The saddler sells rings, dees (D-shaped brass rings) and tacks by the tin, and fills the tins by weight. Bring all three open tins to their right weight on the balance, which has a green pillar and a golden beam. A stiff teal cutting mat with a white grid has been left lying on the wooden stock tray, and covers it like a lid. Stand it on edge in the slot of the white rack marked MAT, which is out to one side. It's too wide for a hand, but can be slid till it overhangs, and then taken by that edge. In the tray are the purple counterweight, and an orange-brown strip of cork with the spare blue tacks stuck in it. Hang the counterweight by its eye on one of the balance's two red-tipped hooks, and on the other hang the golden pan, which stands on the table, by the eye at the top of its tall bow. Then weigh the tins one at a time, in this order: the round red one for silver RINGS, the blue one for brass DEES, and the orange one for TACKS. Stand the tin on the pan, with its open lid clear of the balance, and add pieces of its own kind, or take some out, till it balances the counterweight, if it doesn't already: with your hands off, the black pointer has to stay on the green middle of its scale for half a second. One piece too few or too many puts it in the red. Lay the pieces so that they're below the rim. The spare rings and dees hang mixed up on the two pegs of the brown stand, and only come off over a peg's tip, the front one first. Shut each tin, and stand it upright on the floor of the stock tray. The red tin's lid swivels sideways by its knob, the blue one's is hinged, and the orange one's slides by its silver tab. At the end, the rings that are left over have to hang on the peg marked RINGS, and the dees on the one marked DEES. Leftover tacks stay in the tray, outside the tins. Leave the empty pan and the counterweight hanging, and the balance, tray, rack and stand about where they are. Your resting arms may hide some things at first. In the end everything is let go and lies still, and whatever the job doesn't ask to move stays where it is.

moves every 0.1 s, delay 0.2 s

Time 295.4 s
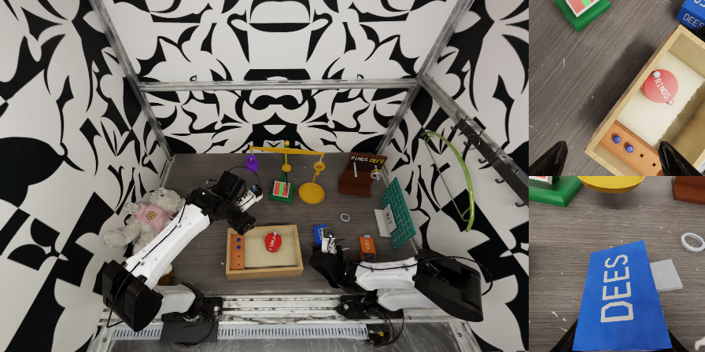C552 R561720342502557582600492503054 L486679349534590528565499424078

R496495506507502507490
R497497505506502505490
R499499504505501504490
R499501503504501503490
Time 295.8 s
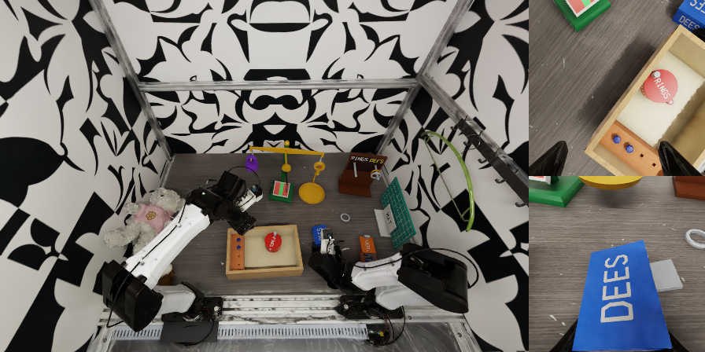C552 R559721344501554584600496502054 L486679349534590528565499424078

R500501501503501503490
R501501500502500502490
R501502499
R501502499
